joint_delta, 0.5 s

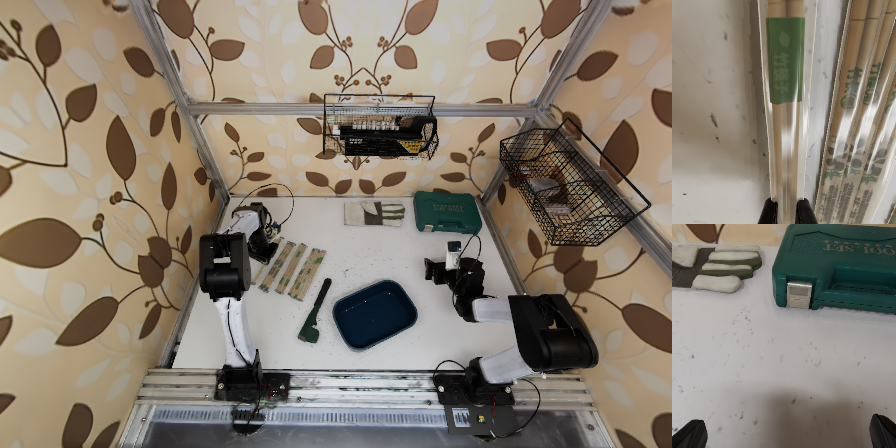R joints 3 87 20 41 -1 -1, 374 -280 72, 90 8 -43, 9 -100 0, 90. L joints 4 122 92 -63 0 23, 392 332 29, -3 0 -100, -34 -94 1, 9. Camera -135 67 883, 64 1 -77, 1 -100 -1

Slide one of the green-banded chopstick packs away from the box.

L510509496525501515491
